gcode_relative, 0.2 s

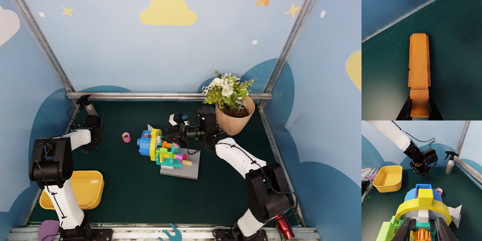R 345 -12 245, 15 96 -25, 99 -15 2, 37. L 425 428 32, 29 56 -78, 85 -53 -7, 21. Camera -117 -63 898, 63 0 -77, 0 -100 0

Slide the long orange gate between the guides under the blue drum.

T1 G91 G1 X0.0 Y0.0 Z0.0 A0.0 B0.0 C0.0 S36.6
T2 G91 G1 X-1.7 Y-7.0 Z9.8 A-1.2 B4.6 C-6.1 S0.0
